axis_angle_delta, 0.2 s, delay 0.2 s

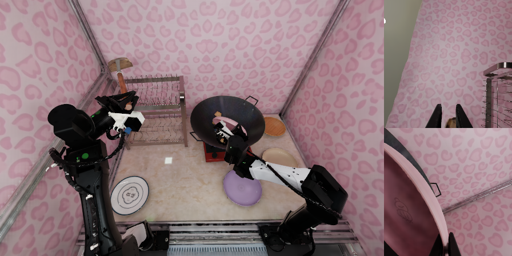R 410 -142 285, 93 -36 -1, -17 -46 87, 6. L 315 261 564, 75 -65 13, 3 -17 -99, 18. Camera -96 80 871, 66 0 -75, -3 -100 -3

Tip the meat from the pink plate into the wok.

right position: -0.1 0.0 -0.5; rotation: -0.07 0.96 0.29 0.6; gripper: 0.0
left position: 0.0 0.0 0.0; gripper: 0.0
